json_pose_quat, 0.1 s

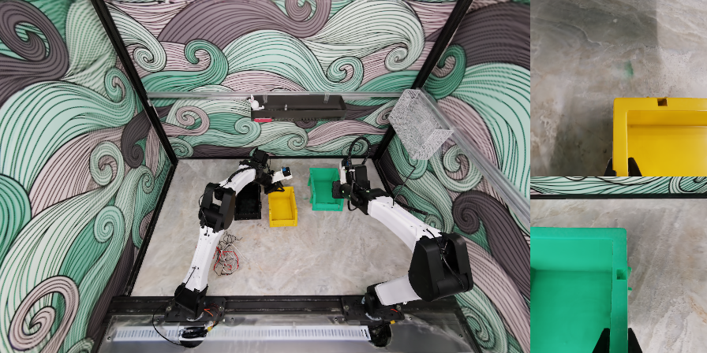R 414 -241 174, 74 1 -68, 1 -100 -1, 11. L 478 -17 68, 4 -72 -69, -100 -5 -1, 9. Camera -129 61 880, 64 0 -76, 0 -100 0
{"right": {"position": [0.414, -0.241, 0.174], "rotation": [0.006, -0.915, -0.002, -0.403], "gripper": 0.011}, "left": {"position": [0.478, -0.017, 0.068], "rotation": [0.269, 0.666, -0.634, 0.286], "gripper": 0.009}}

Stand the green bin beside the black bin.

{"right": {"position": [0.397, -0.253, 0.173], "rotation": [0.018, -0.921, -0.019, -0.390], "gripper": 0.000}, "left": {"position": [0.473, -0.017, 0.091], "rotation": [0.271, 0.664, -0.638, 0.280], "gripper": 0.000}}
